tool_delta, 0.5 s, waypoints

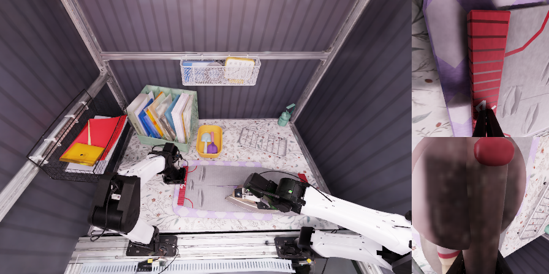R 228 659 229, 6 89 45, 4 -45 89, 25. L -124 745 308, 32 95 -2, 95 -32 -5, 0. Camera 798, 0 78 63, 100 0 0

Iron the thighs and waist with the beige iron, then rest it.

R504511494495501502475 L494499510498498498500
